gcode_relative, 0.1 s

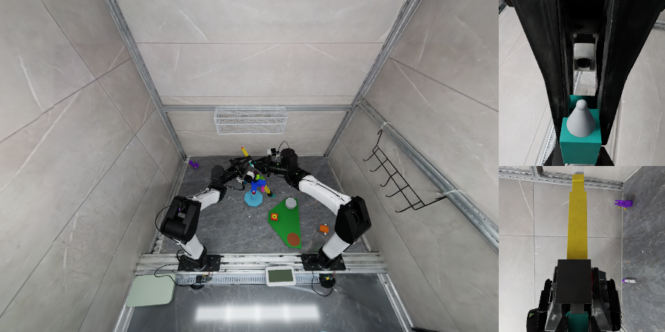R 393 35 321, 39 90 -19, 1 -21 -98, 16. L 422 66 317, 60 -77 19, 1 -23 -97, 27. Camera -122 65 910, 65 -1 -76, -1 -100 0

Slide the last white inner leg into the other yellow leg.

T1 G91 G1 X-0.9 Y0.5 Z0.1 A-0.1 B0.2 C0.3 S0.0
T2 G91 G1 X0.0 Y0.0 Z0.0 A-0.1 B0.1 C0.2 S0.0
